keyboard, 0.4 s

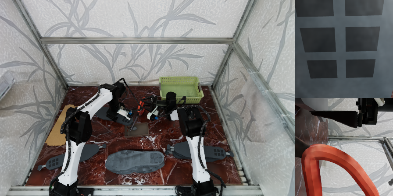R -28 783 616, -99 1 14, -2 -100 -2, 56. L -188 826 544, 0 100 -1, -38 -1 -93, 65. Camera 888, 0 76 64, 100 0 0

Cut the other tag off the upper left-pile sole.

R> r1 s1 i1 x41 L> a2 r3 s1 x41
